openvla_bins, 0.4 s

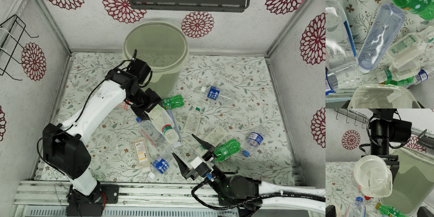R 74 124 617, -69 -70 21, 71 -70 -3, 83. L -27 14 754, 50 45 74, 70 -71 -4, 60. Camera 860, 2 -44 -90

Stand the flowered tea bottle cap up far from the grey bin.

106 113 128 130 120 124 224 128 128 128 127 128 127 114
